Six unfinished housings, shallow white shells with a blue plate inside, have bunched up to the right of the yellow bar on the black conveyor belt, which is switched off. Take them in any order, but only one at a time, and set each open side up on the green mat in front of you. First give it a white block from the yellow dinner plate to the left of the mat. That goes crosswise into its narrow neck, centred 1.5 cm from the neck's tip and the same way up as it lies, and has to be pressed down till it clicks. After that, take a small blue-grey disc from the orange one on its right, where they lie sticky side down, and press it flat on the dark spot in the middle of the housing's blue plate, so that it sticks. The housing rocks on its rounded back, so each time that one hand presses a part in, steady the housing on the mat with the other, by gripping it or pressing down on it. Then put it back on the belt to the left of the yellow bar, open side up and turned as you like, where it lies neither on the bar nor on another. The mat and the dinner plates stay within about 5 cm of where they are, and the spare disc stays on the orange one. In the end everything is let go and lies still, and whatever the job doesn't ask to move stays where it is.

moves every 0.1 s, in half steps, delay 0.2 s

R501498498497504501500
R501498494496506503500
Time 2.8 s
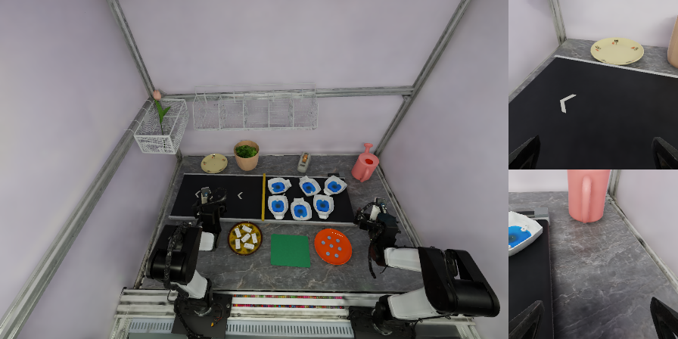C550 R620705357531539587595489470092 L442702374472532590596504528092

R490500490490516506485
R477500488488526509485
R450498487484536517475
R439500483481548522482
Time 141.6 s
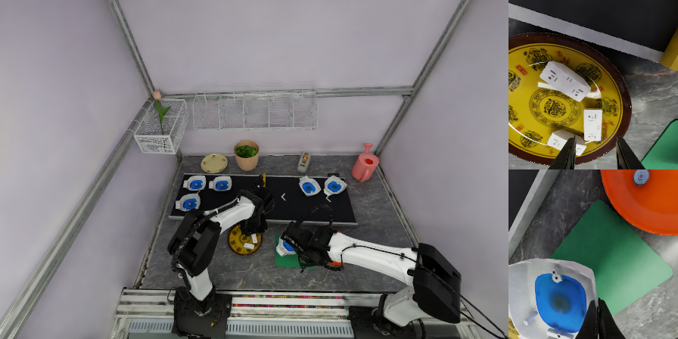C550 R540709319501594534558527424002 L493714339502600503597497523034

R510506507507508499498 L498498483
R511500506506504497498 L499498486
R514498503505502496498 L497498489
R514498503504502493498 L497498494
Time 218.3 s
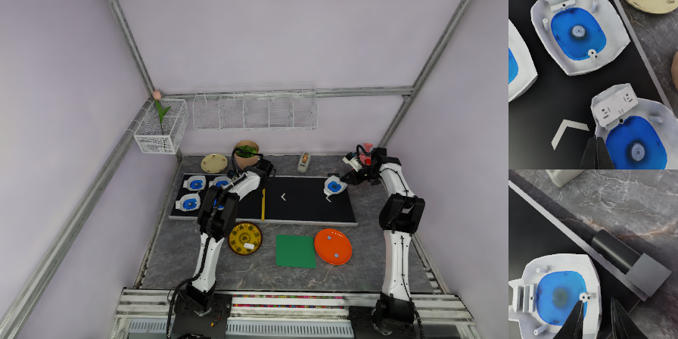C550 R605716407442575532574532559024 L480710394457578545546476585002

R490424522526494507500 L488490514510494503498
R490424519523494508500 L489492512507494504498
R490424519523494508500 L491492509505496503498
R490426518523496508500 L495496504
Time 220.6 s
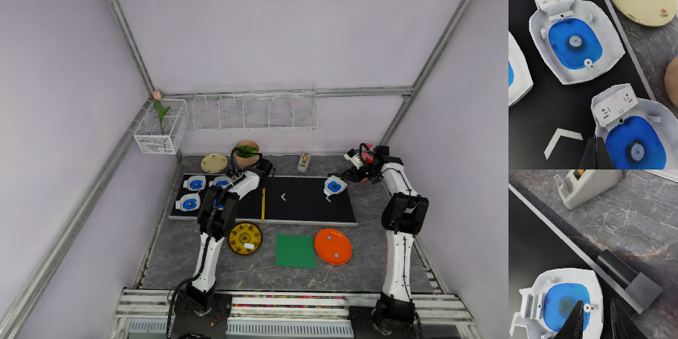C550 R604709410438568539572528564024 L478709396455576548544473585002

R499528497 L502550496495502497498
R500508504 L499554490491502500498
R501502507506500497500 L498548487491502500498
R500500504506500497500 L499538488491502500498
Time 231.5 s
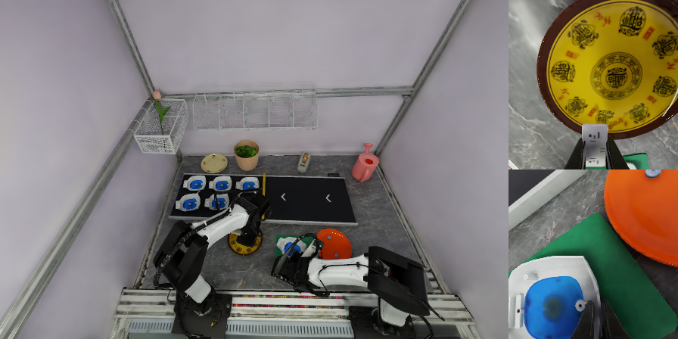C550 R543722317522573565579525445008 L490711329500600502536498593017

R499502497 L569490503499648502490
L576488507500656500490
R503502499 L584488509500658500490
R504502497 L587488508500660500490
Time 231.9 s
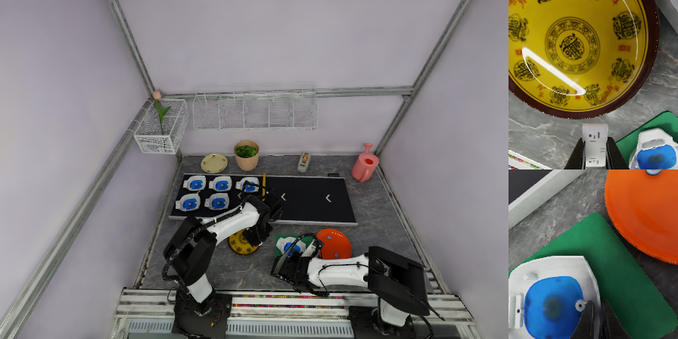C550 R543722317522574564579525444008 L499710329500600501583499556017

R504502497 L590490510501644498490
R504502497 L587494511502630496490
R503502499 L568506509502594496490
R503502499 L551518507501568498490
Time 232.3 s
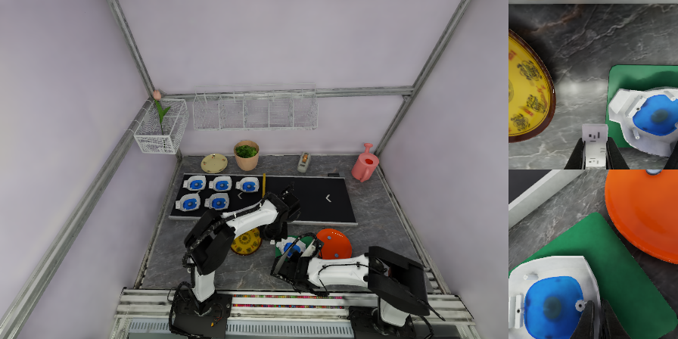C550 R543722317522574564579525444008 L514710331501600500599499487017

R503502499 L528516504501540498490
L519510506502524496490
R503502499 L518496510505514496490
L514494508505510496490
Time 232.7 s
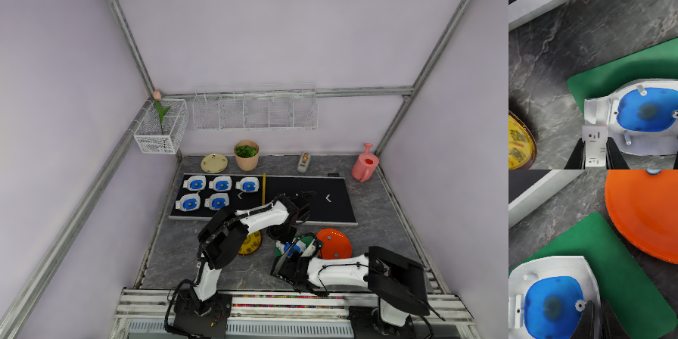C550 R543722317522574564579525444008 L520714331500600498590499456018

L512494507505508496490
L512494507505506496490
L512494507504506497490
L511492506502504496490
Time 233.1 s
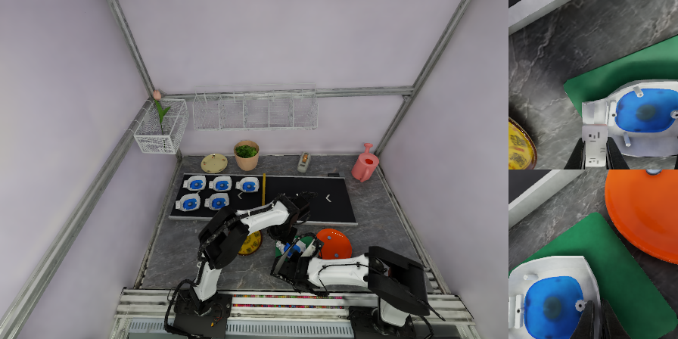C550 R543722317522574564579525444008 L521714331501600498589499454018

L508494507
L508494507
L506494506
L504496505
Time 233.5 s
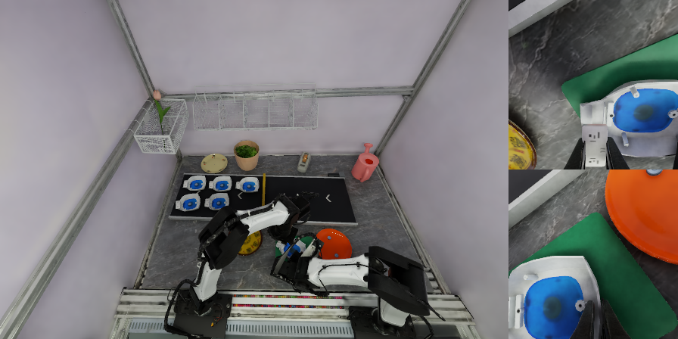C550 R543722317522574564580524445008 L521714331501600499588498452018

hold
hold
hold
L498508495
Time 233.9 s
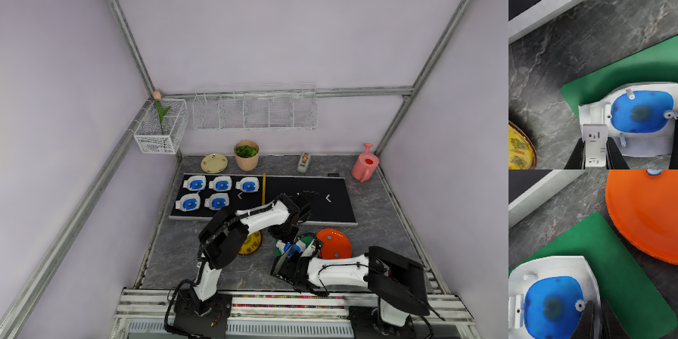C550 R543722317522574564580524445008 L522713332502600499588498452018

L496516491
L494518490
L491518488
L492514489
L494514490
L494516490
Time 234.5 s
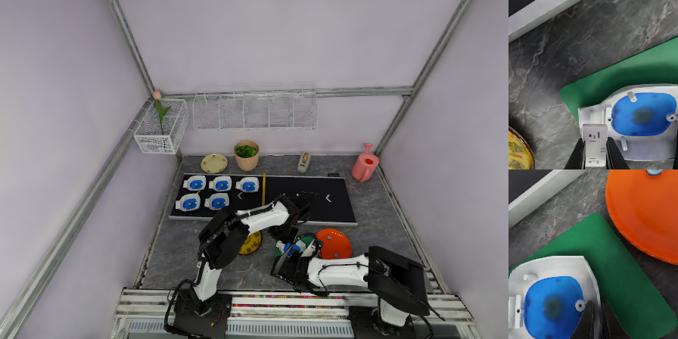C550 R543722317522574564580524445007 L522715332503600500588498452018

L492518489
L491520488
L489520487
L489518487
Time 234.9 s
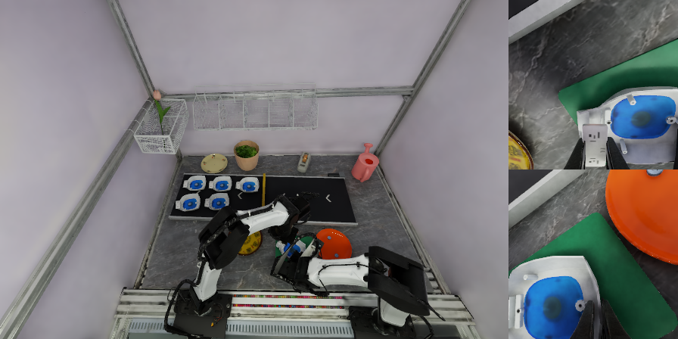C550 R543722317522574564580524445007 L522715332503600500588497452018

L491514488
L491512488
L491512488
L491510491
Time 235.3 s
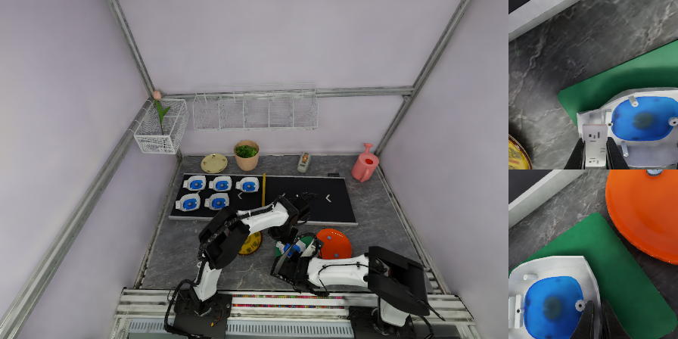C550 R543722317522574564580524445007 L522716332503600500588497452018

L495506493
L499502497
hold
hold
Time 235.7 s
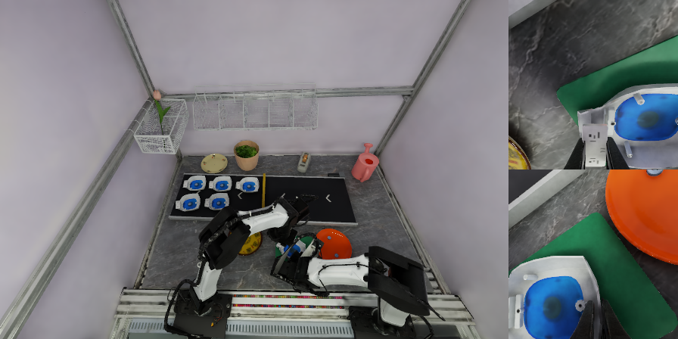C550 R543722317522574564580524445007 L521718331502600499587498451018

hold
L504500505506498497490
L509500509513498493490
L506498506514500491490
L503490504515500492490
L502484501511500492490
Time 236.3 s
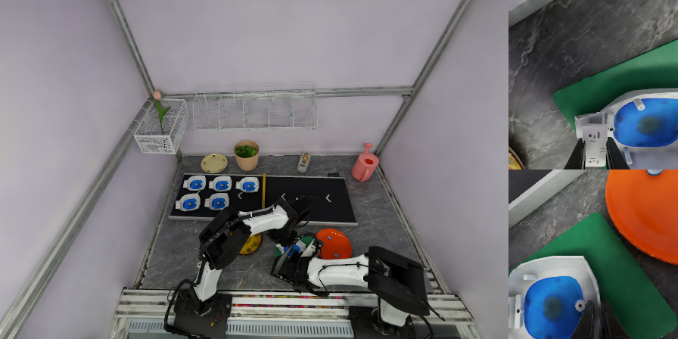C550 R543722317522574564580524445007 L522719331503600501588498452018

L502486501507500495490
L502486501
L501486498
L501486498
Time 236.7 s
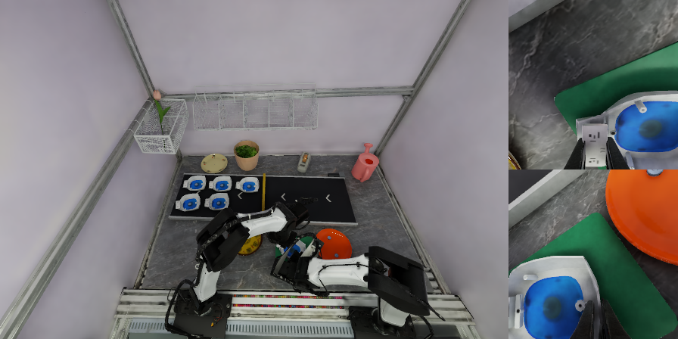C550 R543722317522574564580524445007 L522720331504600505588499452018

L498486499
L500486500
L502486501
L502488501
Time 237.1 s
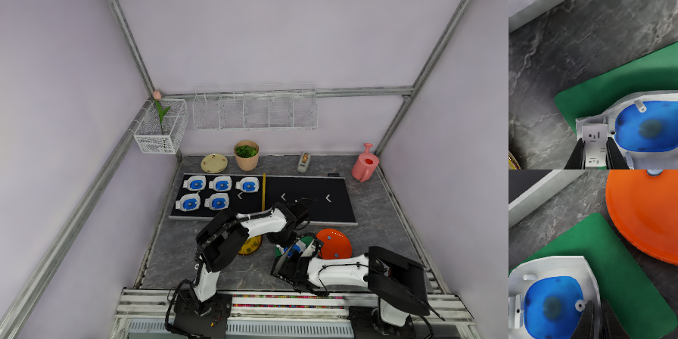C550 R543722317522574564580524445007 L522719331505600506588499452018

L502492501
L499496502
L499498502
hold
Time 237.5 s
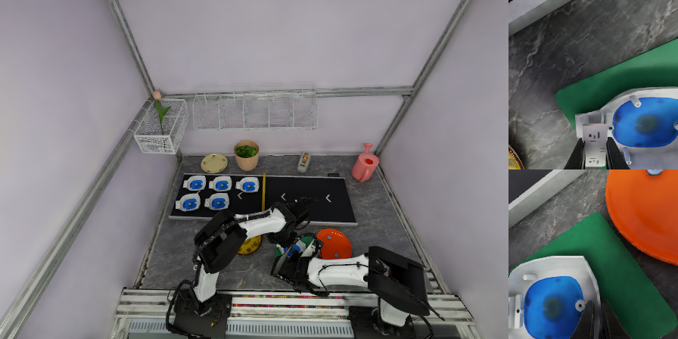C550 R543722317522574564580524445007 L522718331506600507588498452018

L503500504
L504504505
L503508504
L503514504
L502514501
L500516500
L483536489493500508490
L468558476486500517490
L452574463480500525490
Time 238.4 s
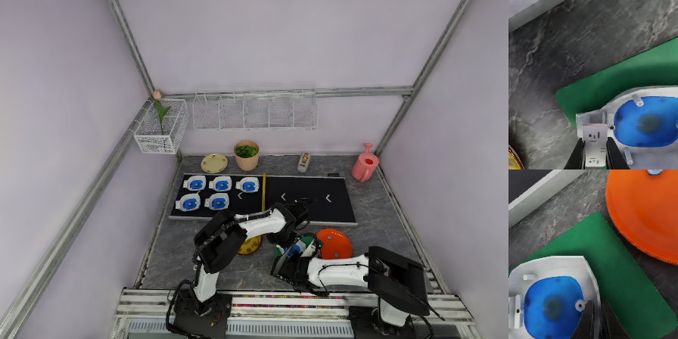C550 R543722317522574564580524445007 L521719330506600507588498452018

L435588449473500533490
L416600436466500541490
L399616423460500549490
L389620415457500554490
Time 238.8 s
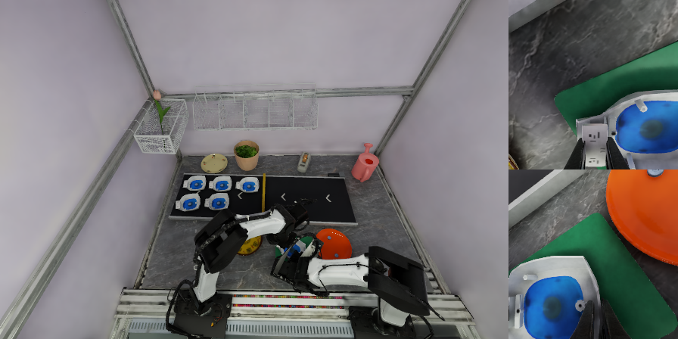C550 R543722317522574564580524445007 L521720331506600508588498452018

L384616408454500555490
R502504496 L500500500500500500490
R502504496 L500500500500500500490
R502504496 L504498505
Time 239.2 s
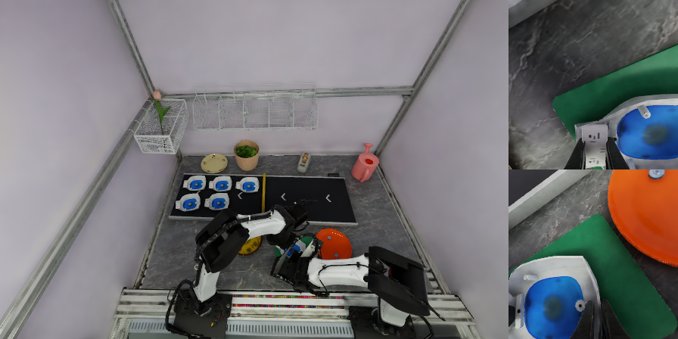C550 R543722317522573565581524446007 L521721331506600508588499452017

R502504496 L504500502
R502504496 L504500502497500501514
R502502496500500500493 L504500500
R502502496 L504500500
L505502503499500502491
L509500505500500500491
L507500504500500500495
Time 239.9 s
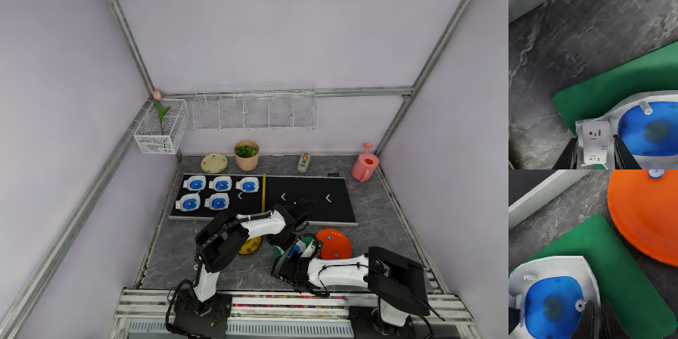C550 R543722317522573565581524446007 L521721330505600507588499452028

L504496502
L500490500
R501502498498500499519 L500480500
R501500498497500501519 L498472499
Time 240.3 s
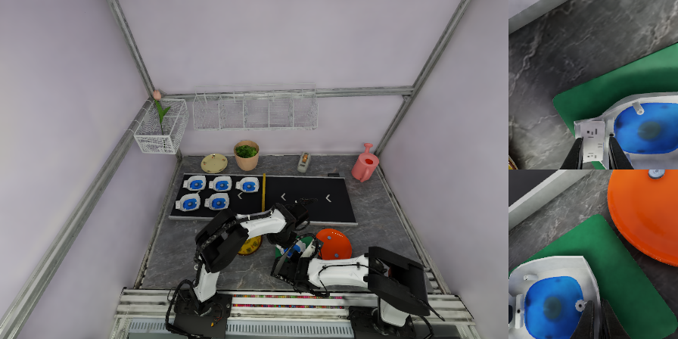C550 R543722317522573565581524446007 L522719331506600507588498452022

R499492502501500503514 L497456496
R491482504504502509500 L497438496
R484460505506502519500 L497446496
R477438508510502528500 L496460495
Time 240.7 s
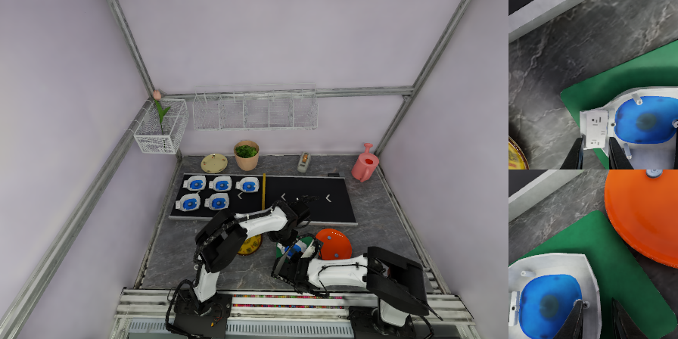C550 R544723317523573564582521447025 L522715331505600506588499452022

R470412513514502537500 L492480493
R457388525522502544500 L492492493
R472404526520500538500 L480492496501500498500
R495428522514496528500 L465492497503498495500
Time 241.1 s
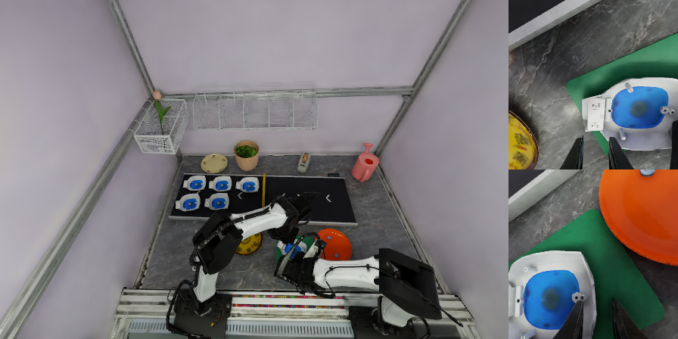C550 R543717315516576563580528446025 L522710331504600506588499452022

R527456517500484521500 L438492494507484490500
R544466515490472519500 L419496495513470484500
R547462514477458522500 L428496498527440476500
R538458514467446523500 L450494500538416468500
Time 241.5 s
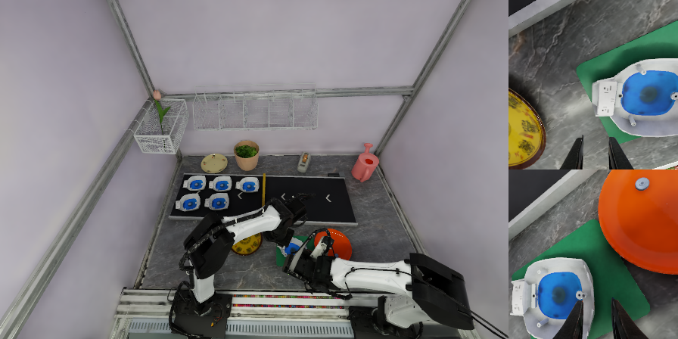C550 R550714314510580560581529448025 L516709328506600507589498455022

R530460512460436519500 L488494501550400466500
R530466503453428516500 L516496500557392467500
R533470497447424510500 L538498500558392472500
R533460502443422508500 L540498506558390477500
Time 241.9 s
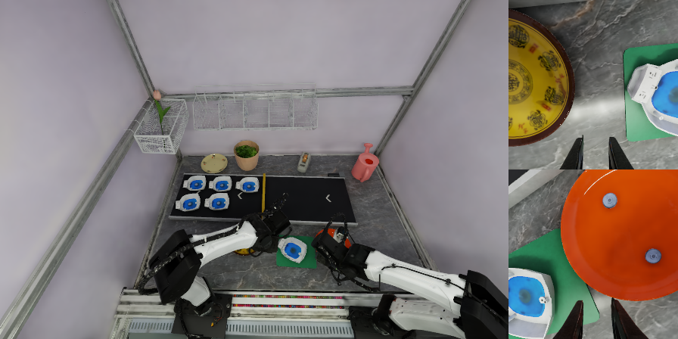C550 R564713314496593537587521456025 L506708324511596526599492488022

R529454513444424504500 L537502511556398485500
R535458512445424497500 L538498514553406490500
R533470515452434492500 L530502516545426492500
R533482518460442490500 L519508515539442496500
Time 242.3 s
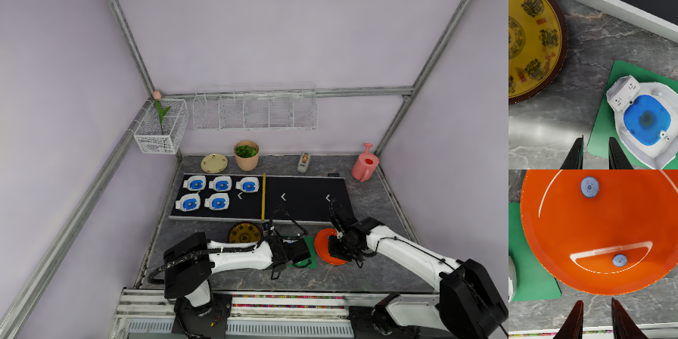C550 R572712315490599497597510478025 L515709319502586550594482528022

R525500520475458491500 L495516513527462501500
R518516526489470492500 L486520513519476506500
R514512525501482494500 L480514512512488507500
R509506530509490496500 L483510511510494510500
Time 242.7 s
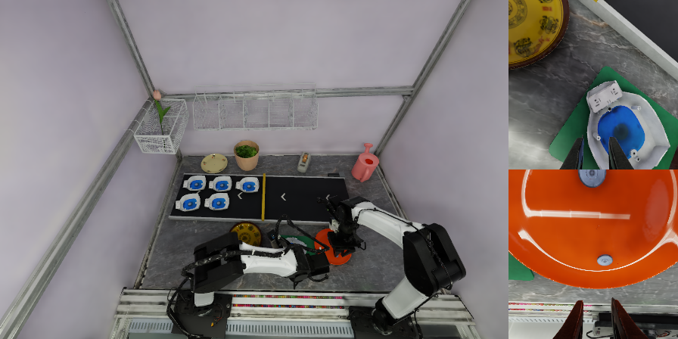C550 R576714314498594467600503502025 L522711319491579561583472548022

R506494535517494498500 L485508510509496509500
R505492537520498497500 L486508509508498511500
R505490537518498496500 L486508509508500511500
R505490537518500496500 L486506509508500511500
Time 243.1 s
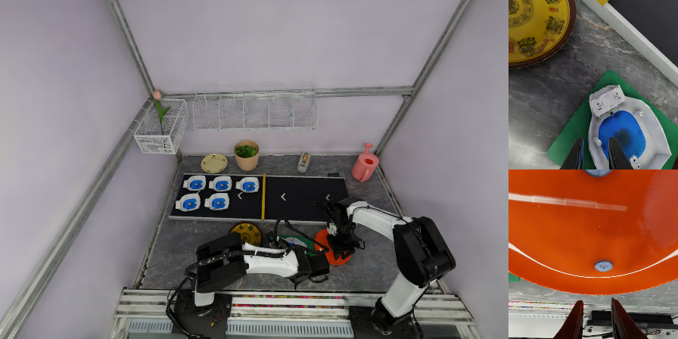C550 R577716313500592461600503507025 L521712319489578562581470551022

R505490537518500496500 L487506507506500510500
R505490537518500496500 L491504504503500506500
R503490536517500498500 L495502502
R501490532516500500500 L496500500
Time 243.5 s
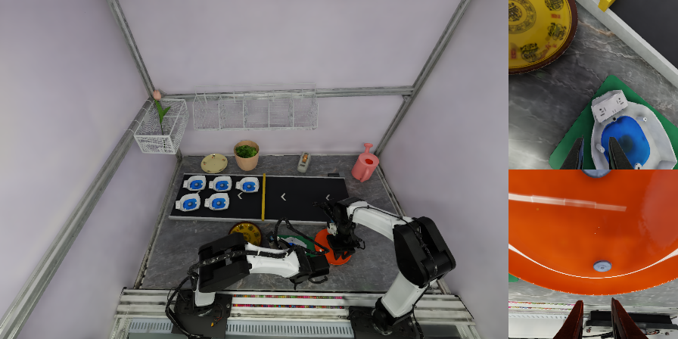C550 R578717314501593462600502508025 L520713320486576564582472551022

R498492524513500500500
R498492512509500500500
R497494505
R496496503
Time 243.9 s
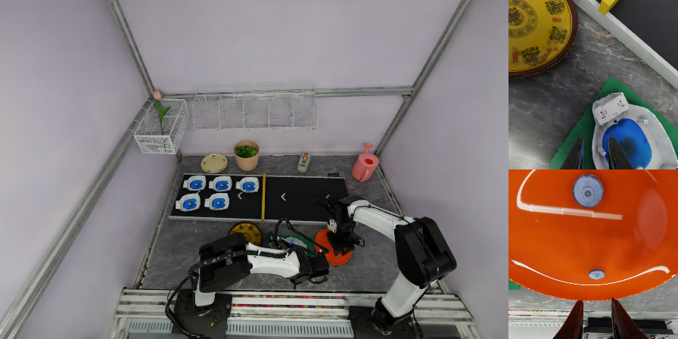C550 R578716317502595468600501509025 L520712320486575564582472551022

hold
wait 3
R499516497 L502512501499504497500
R498532495502502501500 L506522501498508495500
R500540491 L508528502498508495500
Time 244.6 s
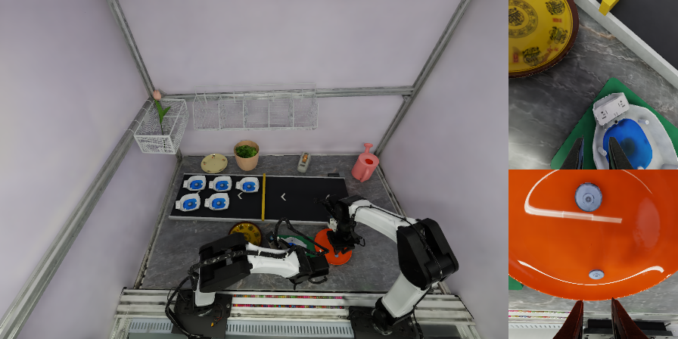C550 R578715318502595470600501509025 L519713320485575564582473551022

R503546481496500500500 L516528504499506493500
R503536486 L520522504499504493500
R501528489 L519520506498502495500
R502528488494500499500 L516522504
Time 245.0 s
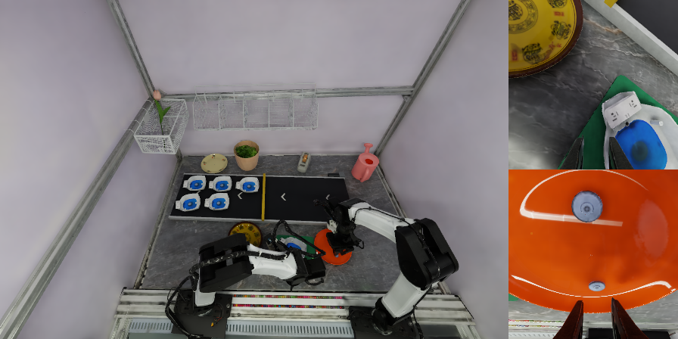C550 R578719318501596472600501508025 L518717320487575565583473549022

R504530484492500498500 L514522503
R506532481490500497500 L512520502
R506530481490500497500 L510516503
R506526481490500497500 L508512502
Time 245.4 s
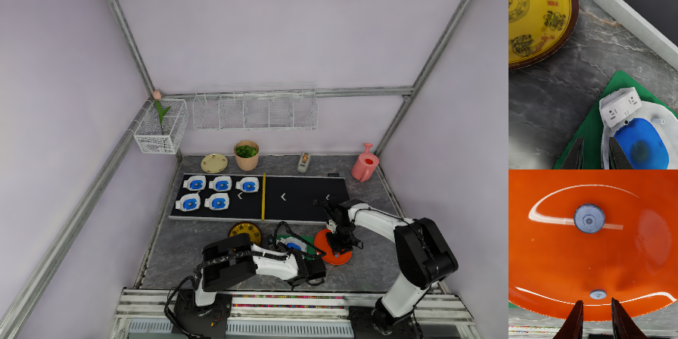C550 R578720319501596474600502508025 L520719320488575565583472548022

R506522481490500497500 L508510502
R506520481490500497500 L508510502
R504520480490500497500 L505510503
R505516482490500497500 L505508503
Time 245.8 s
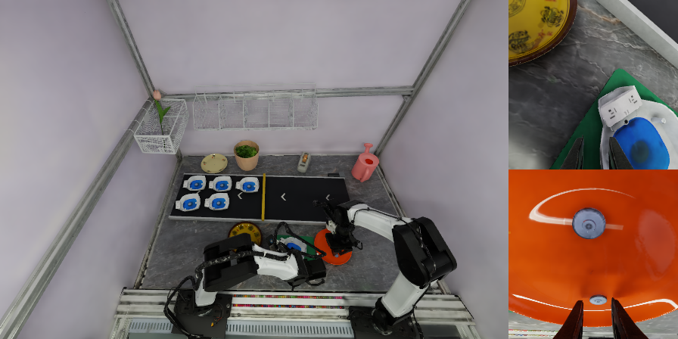C550 R578722319501596473600501508025 L520720320489575565583471548022

R501508489 L504504502
R500508491
R502508492
R500508491
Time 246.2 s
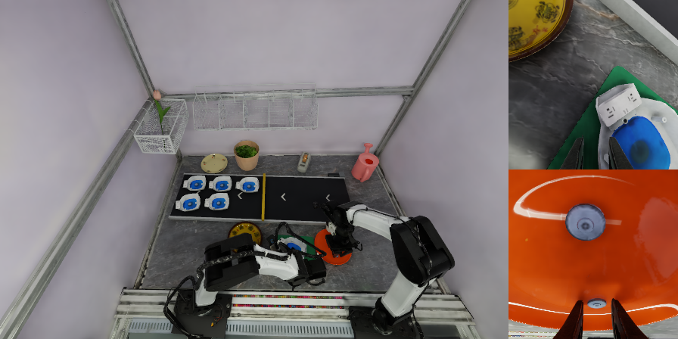C550 R578723318501596471600501508025 L521721321489575565583471547022

R500508491
R502508492
R502508492
R502508492
R500508491
R500508491
R502508492496500500485 L500500500500500500478
R502506492496500500485 L500500500500500500478
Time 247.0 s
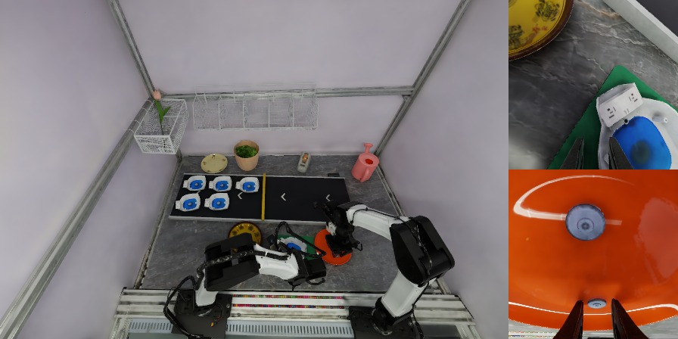C550 R578723318501596471600501508025 L521721321489576564583472548022

R500508491496500500492 L500500500500500500493
R499508493
R499502493
R499498493
